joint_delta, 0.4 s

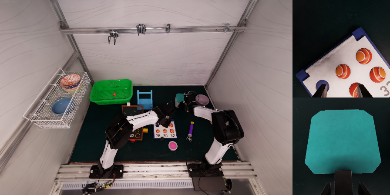R joints 11 103 58 -1 12 13, 456 -257 84, 70 -9 -71, -13 -99 0, 37. L joints -55 117 90 -37 -8 -16, 302 -78 89, 36 -27 -90, -60 -80 0, 39. Camera -129 57 874, 65 0 -76, -1 -100 -1

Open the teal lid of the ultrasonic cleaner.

R500503509498497497499
